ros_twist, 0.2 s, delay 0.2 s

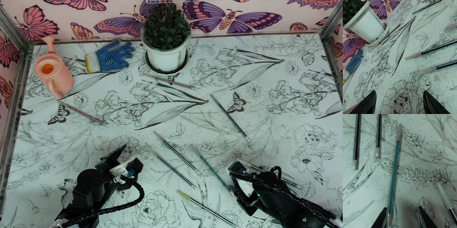R 181 -148 51, 53 41 -74, 66 -74 6, 39. L 271 158 77, 79 -48 -38, -61 -59 -53, 60. Camera 21 38 893, 42 -1 -91, -5 -100 -1

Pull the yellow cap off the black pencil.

right_twist: {linear: {x: -0.080, y: 0.083, z: -0.003}, angular: {x: -0.05, y: 0.16, z: 0.36}}
right_gripper: {position: 0.026}
left_twist: {linear: {x: -0.045, y: -0.060, z: 0.001}, angular: {x: 0.23, y: -0.06, z: -0.35}}
left_gripper: {position: 0.056}
